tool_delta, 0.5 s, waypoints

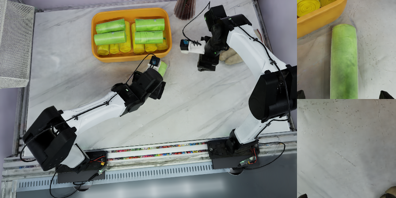R 205 792 411, -17 98 6, 19 -2 98, 77. L 6 809 331, 27 74 61, 92 0 -40, 78. Camera 909, -1 95 30, 100 1 0

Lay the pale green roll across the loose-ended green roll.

R499495494500501499501 L495499557501500500501
